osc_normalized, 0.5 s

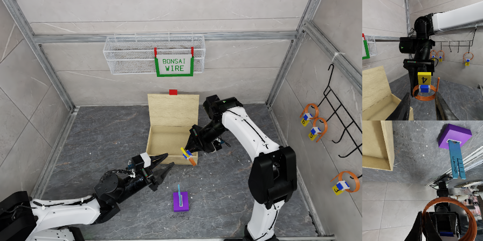R 289 -82 224, -21 69 -70, -95 -30 -1, 6. L 217 -12 281, 51 -84 21, -85 -52 -3, 36. Camera -129 -58 885, 65 0 -76, -1 -100 -1

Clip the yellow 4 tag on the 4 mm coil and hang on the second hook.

[0.004, -0.396, -0.121, -0.356, -0.126, -0.044, 1.00, -0.046, 0.001, -0.066, 0.343, 0.107, -0.127, 0.25]
